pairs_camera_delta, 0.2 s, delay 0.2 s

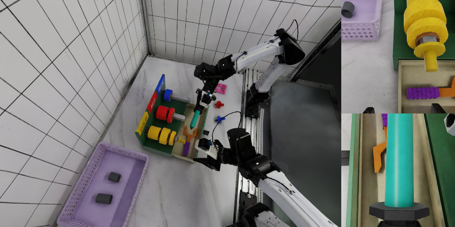R 148 -28 822, -38 87 32, -91 -42 6, 25. L 111 163 645, -78 7 63, 30 -83 47, 49. Camera 798, -1 -50 -86

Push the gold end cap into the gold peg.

R: position x=-6 y=+21 z=+31 rotation rx=-0.9 ry=-3.2 rz=-4.8 grip=-25 | L: position x=+2 y=+5 z=+6 rotation rx=-0.7 ry=+0.8 rz=-0.3 grip=+1
